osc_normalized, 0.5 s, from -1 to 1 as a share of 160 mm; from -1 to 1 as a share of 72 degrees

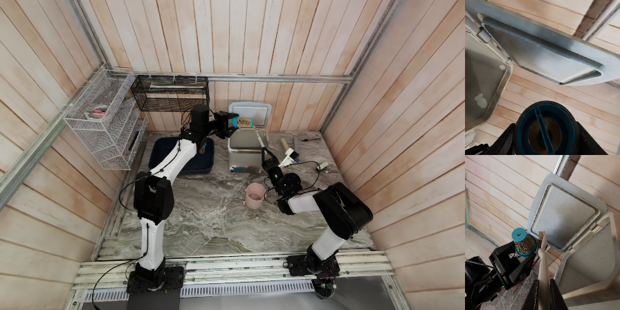R 406 -149 246, 92 28 29, 38 -37 -85, 9. L 527 -33 306, 47 -86 -19, 39 1 92, 56. Camera -92 52 865, 61 -8 -79, -9 -100 3

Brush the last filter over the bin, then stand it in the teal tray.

[0.028, 0.193, -0.039, 0.450, 0.137, 0.064, 1.00, -0.071, -0.123, 0.067, 0.109, -0.507, -0.003, 0.66]
